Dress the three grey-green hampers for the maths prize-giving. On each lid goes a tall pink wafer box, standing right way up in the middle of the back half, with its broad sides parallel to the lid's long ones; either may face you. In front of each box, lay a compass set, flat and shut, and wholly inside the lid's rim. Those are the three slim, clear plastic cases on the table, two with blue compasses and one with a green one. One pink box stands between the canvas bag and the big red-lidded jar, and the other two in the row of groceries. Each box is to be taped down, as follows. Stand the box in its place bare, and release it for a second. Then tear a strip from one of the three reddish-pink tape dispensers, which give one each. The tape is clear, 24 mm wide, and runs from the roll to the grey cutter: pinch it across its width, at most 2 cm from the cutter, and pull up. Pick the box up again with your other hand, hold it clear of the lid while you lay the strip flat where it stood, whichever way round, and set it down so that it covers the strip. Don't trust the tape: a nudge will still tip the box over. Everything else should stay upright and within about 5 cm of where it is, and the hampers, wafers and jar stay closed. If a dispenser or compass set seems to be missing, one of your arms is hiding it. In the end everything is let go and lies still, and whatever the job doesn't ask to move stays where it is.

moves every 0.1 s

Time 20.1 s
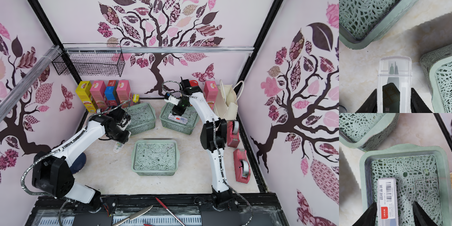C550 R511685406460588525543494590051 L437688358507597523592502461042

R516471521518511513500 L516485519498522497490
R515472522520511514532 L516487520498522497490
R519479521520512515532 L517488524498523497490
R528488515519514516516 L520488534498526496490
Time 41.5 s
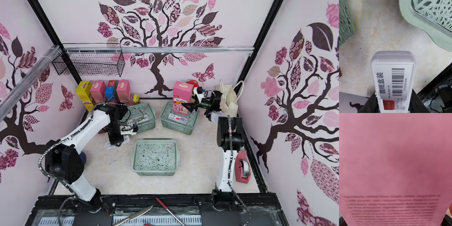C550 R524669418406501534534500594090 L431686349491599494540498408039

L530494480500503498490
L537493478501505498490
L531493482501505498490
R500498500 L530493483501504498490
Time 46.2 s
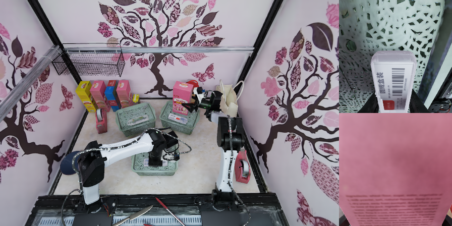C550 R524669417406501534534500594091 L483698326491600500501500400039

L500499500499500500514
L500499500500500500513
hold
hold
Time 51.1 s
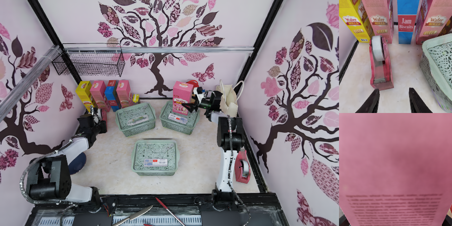C550 R524669417406501534534500594091 L395689386487556582599506512042

L474501519512488497500
L476501517510489498500
L481500513508491499500
L483501511506493499500
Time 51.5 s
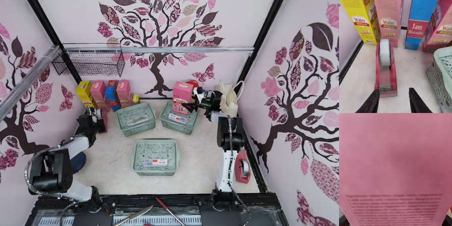C550 R524669417406501534534500594091 L391690389483553583598501520042

L484502509505494500500
L485505509504494500500
L486505509504495500500
L486505509504495501500
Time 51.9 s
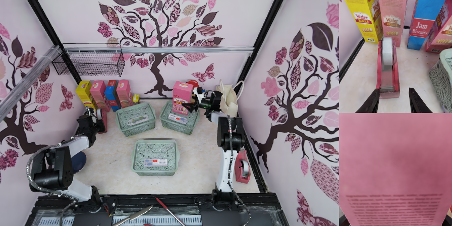C550 R524669417406501534534500594091 L389693389481553582598500522042

L485503508504495501500
L487501508504496501500
L489499507504496501500
L491498507504496502500
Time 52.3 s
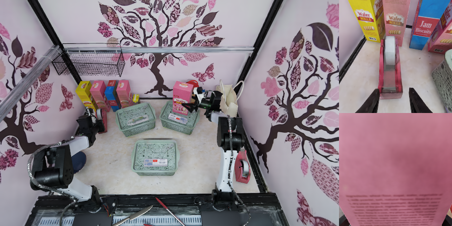C550 R524669417406501534534500594091 L388694389481554582597499523042

L491498508504497502500
L491498508504497502500
L492498508504497502500
L492497506504497502500
L493494505504498501500
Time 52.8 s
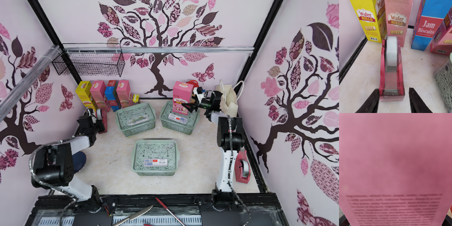C550 R524669417406501534534500594091 L387694391479553582597500525042

L495493504504498501500
L498496502
hold
hold
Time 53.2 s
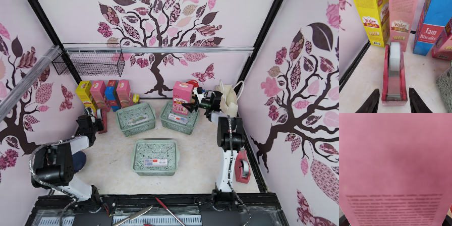C550 R524669417406501534534500594091 L385693391477550584596500527042

L502502500
L502502500
L502502500
L502502499
hold
L499506505501501500500
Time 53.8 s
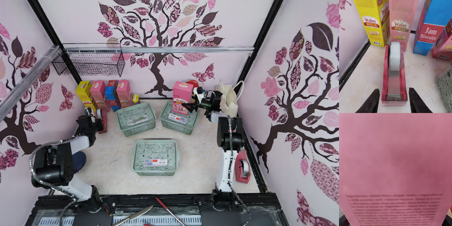C550 R524669417406501534534500594091 L385693391477550584596500527042

L498511510502501501500
L498516511
L499514510
L499508509503501501500
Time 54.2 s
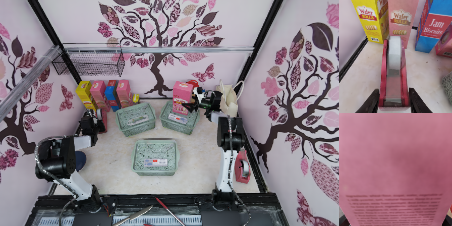C550 R524669417406501534534500594091 L385700394477551583596500527042

L499504508503501501500
L499504505
L500504504501501500500
L500505503
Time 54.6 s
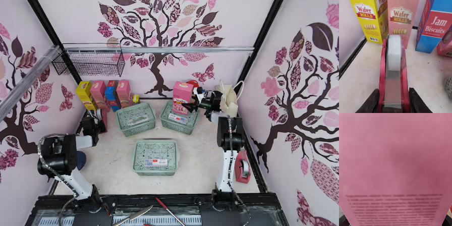C550 R524669417406501534534500594091 L385702395477550583596500527042

L500507502499501500500
L500506501
L500503501
hold
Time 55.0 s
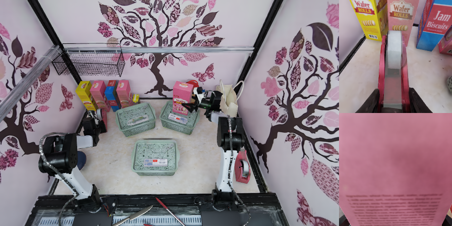C550 R524669417406501534534500594091 L385704395477551583596500527042

hold
hold
L500500501500501500460
L500500501500501500460
L500500501500501500479
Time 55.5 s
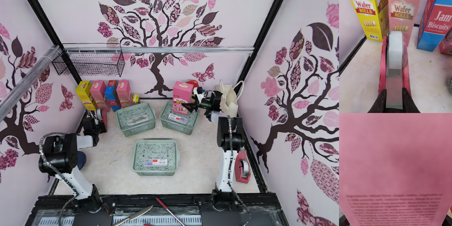C550 R524669417406501534534500594091 L384704395476551583596501527022

L501500501500501500478
L501500501500501500478
L499486505504501501490
L498472509507501502490
L497460512510501503490
L496449516514501504490
L497449515514501504490
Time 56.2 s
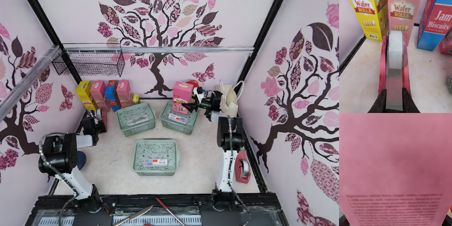C550 R524669417406501534534500594091 L384704395477552582596500527022

L497450515514500504490
L497450514515500504490
L497450514515500504490
L497450514515500504490
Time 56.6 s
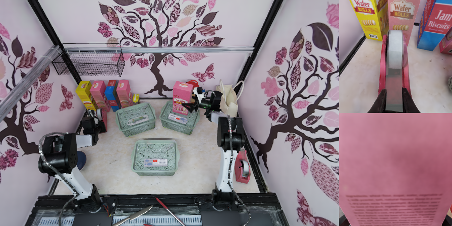C550 R524669417406501534534500594091 L384704395477553582596501527022

L497450514515500504490
L497451514515500504490
L497456513514500504490
L499480506507500502490
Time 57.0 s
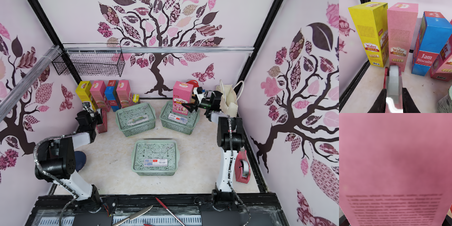C550 R524669417406501534534500594091 L383681402475530592597500526022

L501526493493500499490
L502551488485499497490
L501549488485499497490
L501538491488500497490
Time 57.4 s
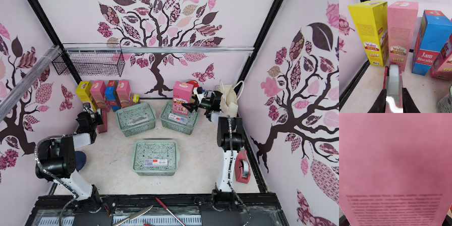C550 R524669417406501534534500594091 L383687401476535590597500526022

L501521494492500498490
L501508497497500499490
L500503499
hold
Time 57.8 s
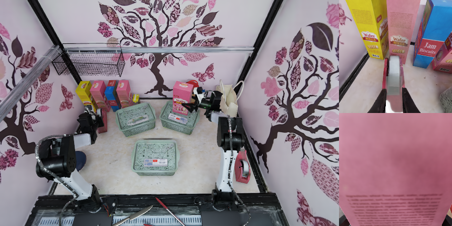C550 R524669417406501534534500594091 L383691400476540589597500526022

hold
hold
R500500500500500500460 L501492498498500499490
R500500500500500500460 L503485496495500499490
R500500500500500500460 L516477500496502500490
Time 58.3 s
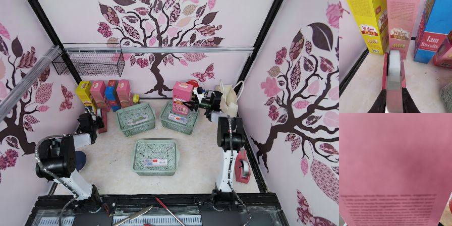C550 R524669417406501534534500594061 L384693398476545586597501526022

R500500500500500500460 L528463506500505501490
R500499500500500500460 L527464508503505501490
R500500500500500500460 L532472508502506501490
L534478508501506501490
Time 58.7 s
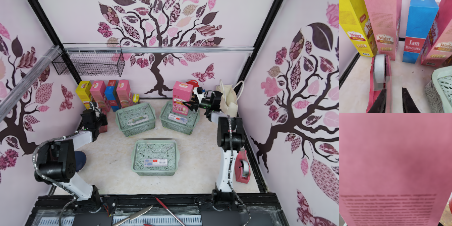C550 R524669417406501534534500594061 L393688400482547587598502519022

L540478509500507501490
L531476509502506501490
R501493503499504500490 L530477509502506501490
R502487505498508500490 L532480508502506501490
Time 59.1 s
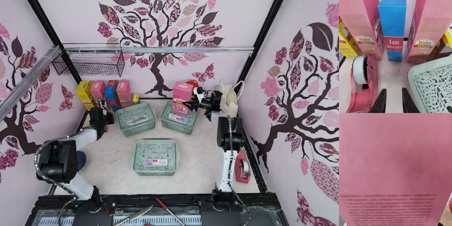C550 R524669418406501535535501594061 L404687402489549587599503511022

R503481507496511500490 L540480510502507500490
R504481507497510500490 L534481509502506500490
R503471504500510500490 L533484509501506500490
R501462501502509500490 L533489509500506500490
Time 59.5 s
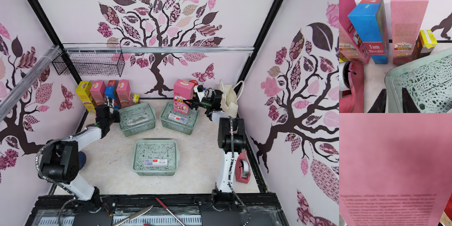C550 R526666420410504543543506590060 L416683403497549587600503502022

R499453498503509500490 L540491510499507500490
R498456498505507501490 L534492508499506500490
R504459494505506501490 L534492508499506500490
R510465491504506501490 L535491509499506500490
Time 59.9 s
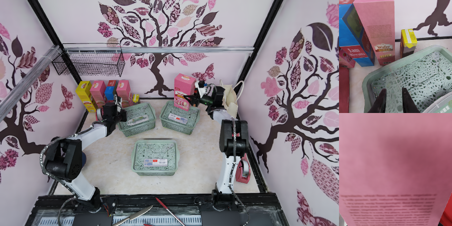C550 R526657419413503549550504587060 L428683405504551586600504493022

R515467488504507501490 L541491510499507500490
R513470489504506500490 L535492508499506500490
R524471488505510500490 L535492507499506499490
R532475486505513500490 L535493507499507499490
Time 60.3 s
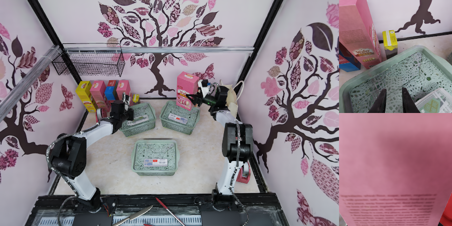C550 R531652415417503555555504583060 L439683407511553584599504484022

R539479483505516500490 L542492509499508499490
R531478488506513500490 L536492506499507499490
R528478492507512499490 L538492505499507499490
R528480494508512499490 L539493506498508499490
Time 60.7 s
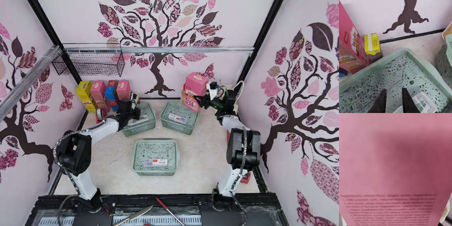C550 R542651411425504566567505574060 L450683409517555582597504477022

R531483492508512499490 L546493507498509499490
R525482494508510499490 L538494505498508499490
R521480495508508499490 L539495503498508499490
R515479495508506499490 L540495503498509499490
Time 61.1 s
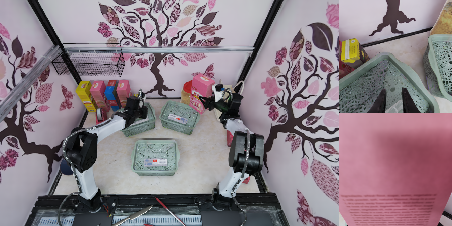C550 R550652410433505574574505567060 L462683410523557579595504469022

R515481493508505499490 L546494506498510499490
R510481494508503499490 L538494503498509499490
R507480496508502499490 L539495501498509499490
R503479497508501499490 L540496501498510500490
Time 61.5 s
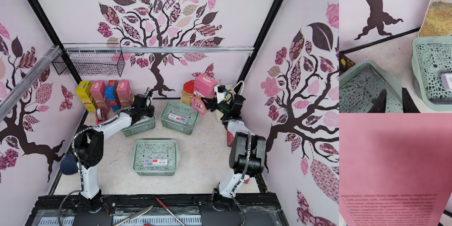C550 R553653409435505576576505565060 L473683412530559575592502462022

R500479497508501499490 L547496504498511500490
R500479497508501499490 L539496502498509500490
R500479497508501499490 L539497499498510500490
R500481497507500499490 L540498499497510501490
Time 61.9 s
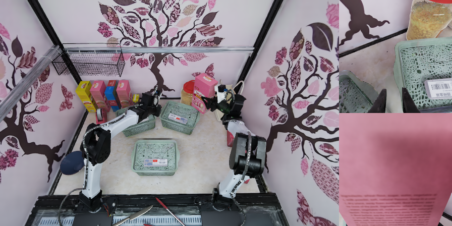C550 R553650409435503576576502565060 L485683413536561571589502454022

R500487498505500499490 L547497502497511500490
R500494500 L538498500498509500490
L538501497498510500490
L539502497498510501490
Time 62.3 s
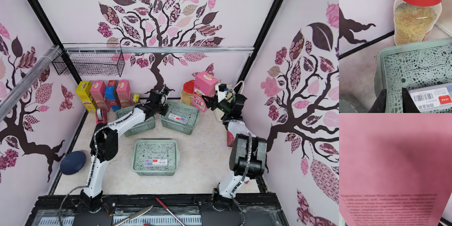C550 R553647408435500576576499565060 L497683414541562567585501447022

L547500501498511500490
L537500499499510500490
L537503498499510499490
L536505500500509499490
